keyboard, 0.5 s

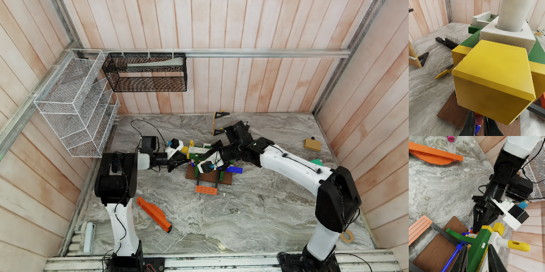R -3 698 449, -80 59 12, -40 -66 64, 24. L -72 816 533, 95 26 19, 21 -7 -97, 10. Camera 887, 0 78 63, 100 0 0

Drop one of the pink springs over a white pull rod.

L> a1 f7 s10 k2 e1 j1 z15
